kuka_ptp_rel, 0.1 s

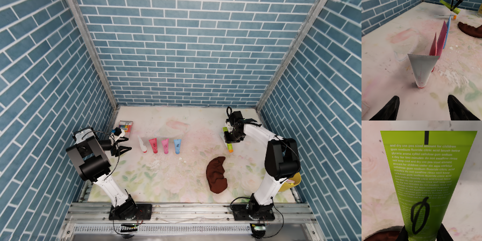R joints 8 104 75 -47 1 2, 381 -245 77, 23 3 -97, 12 -99 0, 30. L joints 37 108 74 -78 60 113, 310 356 143, 37 -81 -46, -90 -44 4, 63. Camera -143 85 893, 64 -2 -77, 0 -100 3

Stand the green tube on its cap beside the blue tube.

R: PTP_REL {A1 2.29, A2 -1.80, A3 -2.66, A4 3.38, A5 1.01, A6 1.84}
R: GRIP(24.1)
L: GRIP(62.7)
